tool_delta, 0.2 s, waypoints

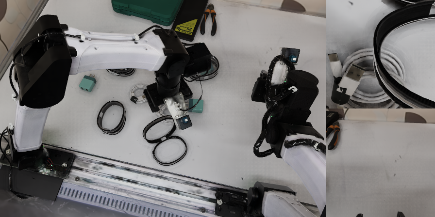R 287 571 371, 14 42 90, 99 0 -15, 28. L 10 654 324, -2 100 -1, -91 -2 -41, 73. Camera 698, 0 90 43, 100 0 0

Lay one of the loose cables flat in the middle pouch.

R500500500500500501501 L499497521501500503499
